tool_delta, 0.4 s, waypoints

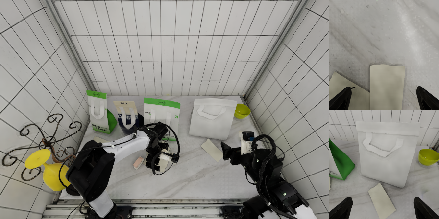R 305 590 300, -14 38 92, 99 0 15, 89. L -17 746 279, 28 95 -11, -36 0 -93, 91. Camera 803, 0 77 64, 100 0 0

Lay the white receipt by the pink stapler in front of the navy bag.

R500500500500500500501 L488505541499500500501
